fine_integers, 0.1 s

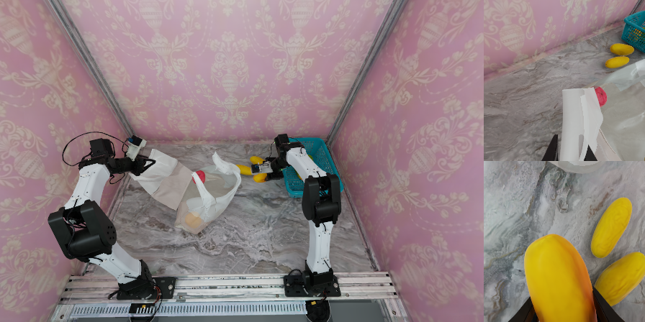R 440 -160 98, 14 44 -89, 95 20 25, 47. L 435 335 219, 62 -57 -55, -61 -78 12, 17. Camera -110 -45 880, 63 -1 -77, -1 -100 0
44008,-16011,9842,-17673,-23090,-6613,4740,43484,33478,21906,23448,-7209,11998,1711

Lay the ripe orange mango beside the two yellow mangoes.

46281,-15205,8430,-16945,-23715,-7989,4230,43485,33478,21901,23467,-7211,11992,1238
